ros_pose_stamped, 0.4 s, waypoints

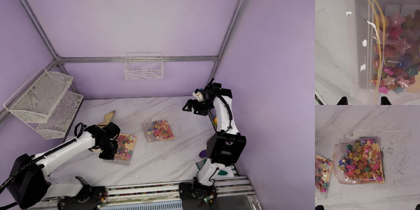R 377 -289 250, 33 51 -79, 13 -86 -50, 92. L 172 169 94, -4 -9 -100, 98 -18 -3, 32. Camera -116 -64 842, 67 -3 -74, -3 -100 2
right_pose: {position: {x: 0.3767, y: -0.2885, z: 0.2497}, orientation: {x: -0.947, y: -0.019, z: -0.178, w: 0.268}}
right_gripper: {position: 0.0920}
left_pose: {position: {x: 0.1718, y: 0.1693, z: 0.0938}, orientation: {x: 0.767, y: 0.640, z: -0.045, w: 0.019}}
left_gripper: {position: 0.0316}

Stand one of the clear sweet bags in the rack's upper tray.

right_pose: {position: {x: 0.3759, y: -0.2886, z: 0.2499}, orientation: {x: -0.948, y: -0.018, z: -0.177, w: 0.266}}
left_pose: {position: {x: 0.1793, y: 0.1593, z: 0.0570}, orientation: {x: 0.759, y: 0.649, z: -0.037, w: 0.041}}
left_gripper: {position: 0.0306}
